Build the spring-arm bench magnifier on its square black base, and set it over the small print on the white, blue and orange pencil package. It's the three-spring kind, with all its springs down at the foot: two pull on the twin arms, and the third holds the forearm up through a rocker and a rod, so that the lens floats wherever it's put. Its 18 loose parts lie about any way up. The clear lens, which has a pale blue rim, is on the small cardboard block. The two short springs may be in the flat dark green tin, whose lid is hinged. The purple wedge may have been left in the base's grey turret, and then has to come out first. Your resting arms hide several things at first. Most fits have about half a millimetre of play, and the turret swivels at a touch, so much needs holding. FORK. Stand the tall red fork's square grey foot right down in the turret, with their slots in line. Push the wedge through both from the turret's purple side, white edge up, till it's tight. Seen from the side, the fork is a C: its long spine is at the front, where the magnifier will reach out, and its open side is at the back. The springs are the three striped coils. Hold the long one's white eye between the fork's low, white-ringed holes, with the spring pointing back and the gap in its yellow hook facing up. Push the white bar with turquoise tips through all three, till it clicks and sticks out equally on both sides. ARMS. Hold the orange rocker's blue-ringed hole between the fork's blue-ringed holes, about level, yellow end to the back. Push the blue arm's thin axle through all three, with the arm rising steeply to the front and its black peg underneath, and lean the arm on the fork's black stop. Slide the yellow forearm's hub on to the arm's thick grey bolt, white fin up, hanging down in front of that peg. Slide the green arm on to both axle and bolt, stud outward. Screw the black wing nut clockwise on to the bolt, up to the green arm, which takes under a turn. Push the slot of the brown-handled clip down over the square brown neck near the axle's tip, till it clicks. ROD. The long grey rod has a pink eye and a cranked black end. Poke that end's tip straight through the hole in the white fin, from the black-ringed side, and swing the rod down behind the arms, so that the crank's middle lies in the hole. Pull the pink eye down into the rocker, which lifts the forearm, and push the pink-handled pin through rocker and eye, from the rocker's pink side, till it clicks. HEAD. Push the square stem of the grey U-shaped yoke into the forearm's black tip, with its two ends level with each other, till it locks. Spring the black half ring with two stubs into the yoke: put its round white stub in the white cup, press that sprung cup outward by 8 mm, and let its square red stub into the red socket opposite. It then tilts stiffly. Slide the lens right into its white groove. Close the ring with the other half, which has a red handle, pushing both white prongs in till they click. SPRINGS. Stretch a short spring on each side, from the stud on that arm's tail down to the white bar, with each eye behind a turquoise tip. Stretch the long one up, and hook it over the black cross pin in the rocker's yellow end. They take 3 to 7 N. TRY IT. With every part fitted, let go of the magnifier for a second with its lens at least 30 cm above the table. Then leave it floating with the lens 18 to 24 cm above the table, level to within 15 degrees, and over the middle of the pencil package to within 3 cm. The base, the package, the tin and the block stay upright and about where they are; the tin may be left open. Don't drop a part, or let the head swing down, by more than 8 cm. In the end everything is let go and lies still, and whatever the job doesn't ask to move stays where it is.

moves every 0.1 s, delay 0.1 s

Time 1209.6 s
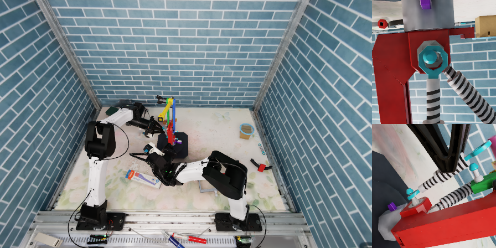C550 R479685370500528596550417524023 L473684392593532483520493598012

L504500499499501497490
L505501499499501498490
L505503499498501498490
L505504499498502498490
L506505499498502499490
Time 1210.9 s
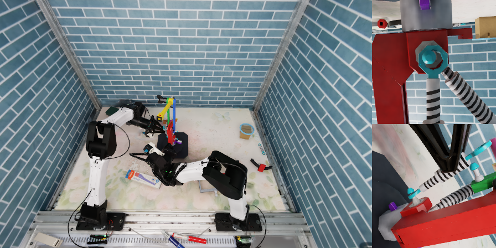C550 R479685370500528596550417524023 L473684393593532483520494598012

L505507497
L505507497
L505507497
L505507497
L505507497
L505507497
L504507498498502499490
L503507499498503500490
L503508499498504500490
L502508498498505501490
L502508496498504501490
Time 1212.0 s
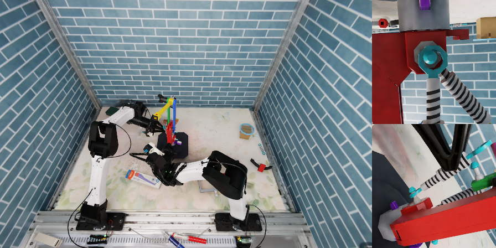C550 R479685370500528596550417524023 L474684394593532481522495597012

L501508495499503500490
L501508494
L501508494
L501508495
L501508495497501501490
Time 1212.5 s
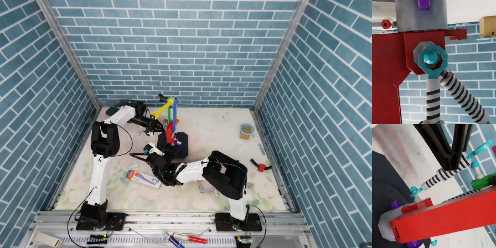C550 R479685370500528596550417524023 L474684394592532479524493597012

L501508495496500501490
L501508496495500501490
L501507496495500501490
L500507496495500501490
L500506497495500501490
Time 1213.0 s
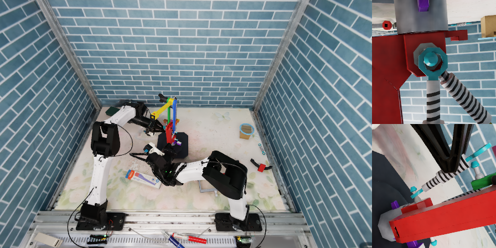C550 R479685370500528596550417524023 L474684393592532479525492596012

L499506497496500501490
L499506498496500501490
L499505498496499501490
L499505498496499501490
L498504498497499501490
L497503499498499502490
L497503500
L497502500
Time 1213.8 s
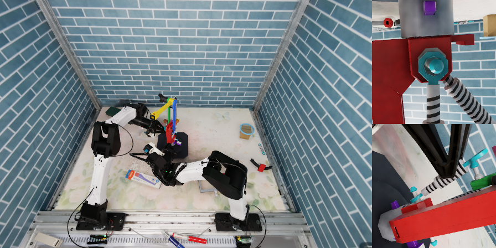C550 R479685370500528596550417524023 L475685393593530478525494597012

L497502500
L497502500
L497502500
L497501500
L497501500
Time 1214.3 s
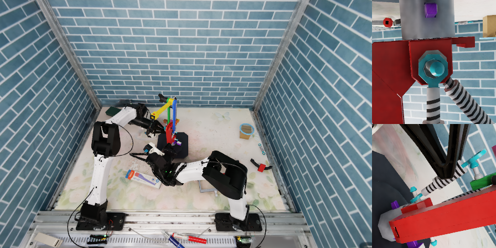C550 R479685370500528596550417524023 L475685393593530478525495597012

L498501500
L498501500
L498501500
L498501500
L498501500
L497501500500501502490
L496502500500502503490
L496502499500502503490
L497505499
L498508498497501500490
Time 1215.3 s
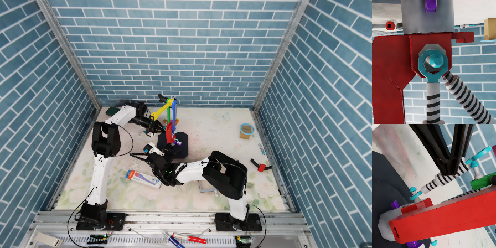C550 R479685370500528596550417524023 L474684393592533477526494596012

L498509498496501500490
L498509498496501500490
L498509498495500500490
L498509498495500500490
L498509499495500500490
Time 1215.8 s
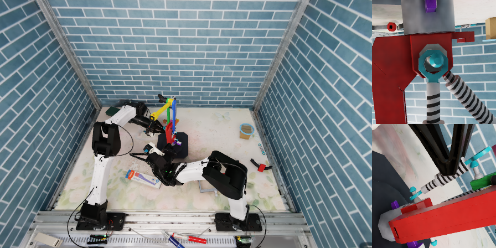C550 R479685370500528596550417524023 L474684392591533477527492596012

L498509499495500500490
L498509499495500500490
L499508499495500500490
L499506499497500500490
L498504499
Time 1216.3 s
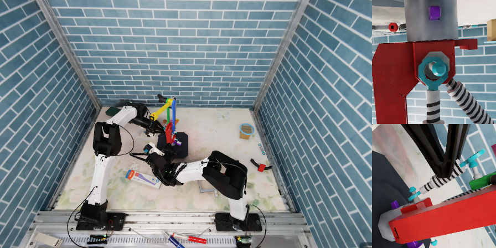C550 R479685370500528596550417524023 L474686392591533476527494596012

L498502499
L498502499
L499502499
L499501498
L499501498
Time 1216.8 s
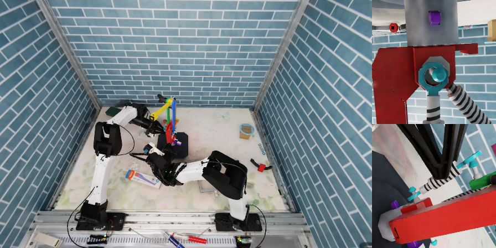C550 R479685370500528596550417524023 L474686392591532476528494596012

hold
hold
hold
hold
hold
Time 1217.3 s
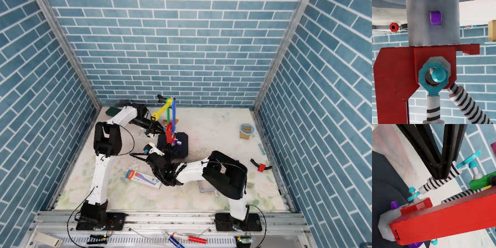C550 R479685370500528596550417524023 L474686392591532475528495596012

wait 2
L500501500
L501502500
L501502500499500502490
L501502501
L500502502
L500502502
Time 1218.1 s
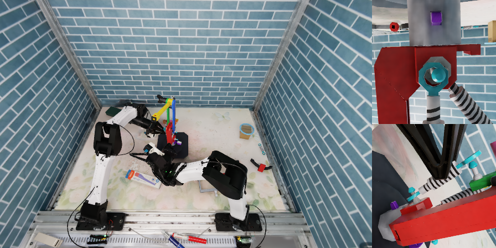C550 R479685370500528596550417524023 L474686392591532475527496596012

L500502502
L501502502
L500502502
L500502502
L500502501
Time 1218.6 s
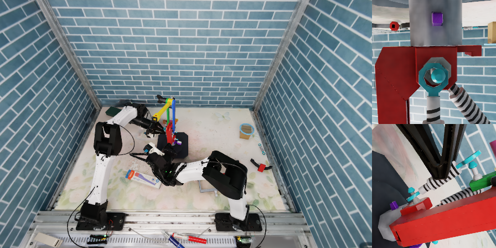C550 R479685370500528596550417524023 L474687392591532475527498596012

L500502501
L500502501
L500502501
hold
hold
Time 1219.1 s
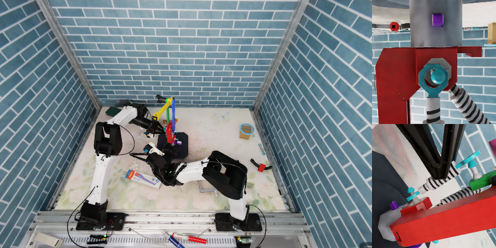C550 R479685370500528596550417524023 L474687392591533475527498596012

hold
hold
hold
hold
hold
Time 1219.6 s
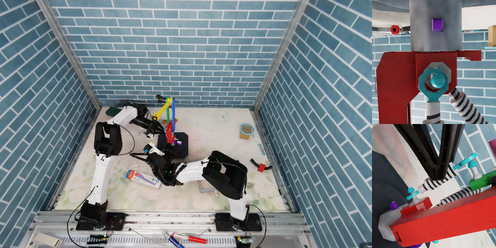C550 R479685370500528596550417524023 L474687392591534475527498596012

hold
L501498501
L501497501502499500490
L501497501
L501495501
L501490500504500501490
L501489500505500502490
L502489500505500503490
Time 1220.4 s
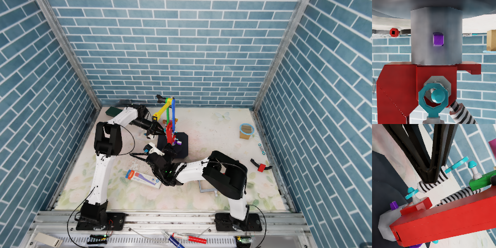C550 R479685370500528596550417524023 L474690392591534475526500596012

L502489500506501504490
L503489500506501505490
L503489500506501505490
L502489500506501504490
L502489500506501503490
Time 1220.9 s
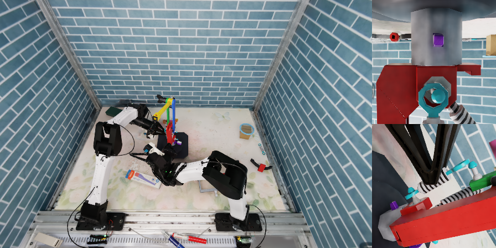C550 R479685370500528596550417524023 L474690392590537476526500597012

L502489500506501502490
L502489500506501502490
L502489500505501501490
L502490499504501500490
L502490499503500499490
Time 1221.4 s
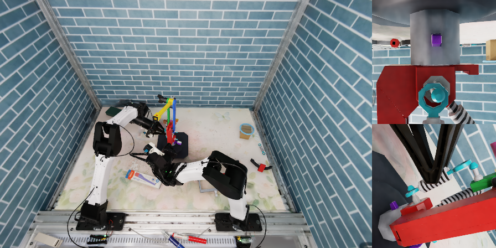C550 R479685370500528596550417524023 L474689392588542477527498596012

L502491500
L503491500502500497490
L503491501501500497490
L503491501501500497490
L503492501501500497490
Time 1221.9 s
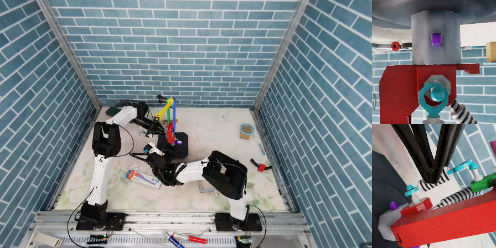C550 R479685370500528596550417524023 L474689392587543477527497596012

L503492501501500497490
L503492501501500497490
L503493501501500497490
L503495501
L503497501
hold
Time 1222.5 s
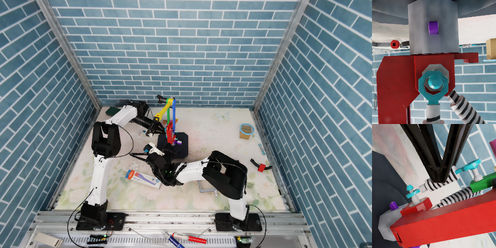C550 R479685370500528596550417524023 L475687392587543477527495596012

hold
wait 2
L501500501
L501500500
L502500500
L502501500
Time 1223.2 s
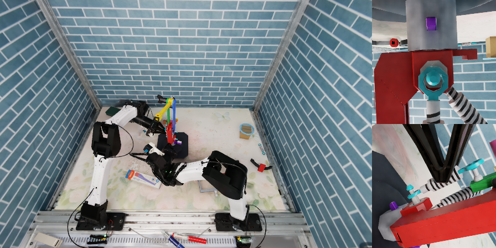C550 R479685370500528596550417524023 L475687392588543478527495596012

L502501499
L503501499
L504501499
L504501498
L504501498
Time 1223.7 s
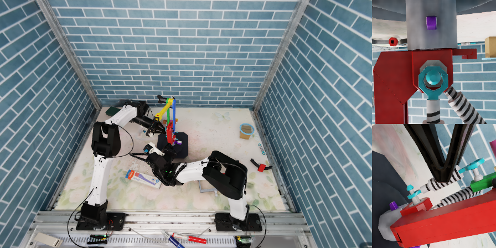C550 R479685370500528596550417524023 L475687392588542478526496596012

L504501498
L504501498
L504501498
L504501498
L503501498
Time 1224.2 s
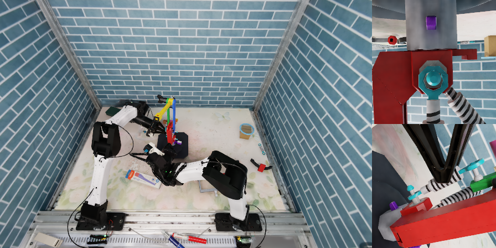C550 R479685370500528596550417524023 L475687392588541478526497597012

L502500498
hold
L498500500
L498500500
L498500500
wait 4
L498501500
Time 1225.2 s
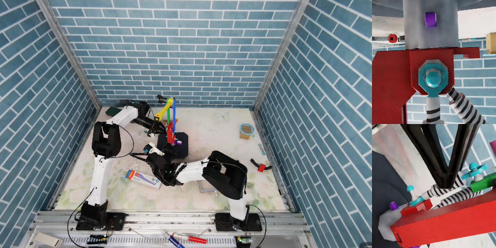C550 R479685370500528596550417524023 L477686392589540477527495596012

L498501500
L498502500500500502490
L498503500501500503490
L498504500501500504490
L497505501502500505490
L497506501502500506490
L497507501502499507490
L497507501501499506490
L496507502501499505490
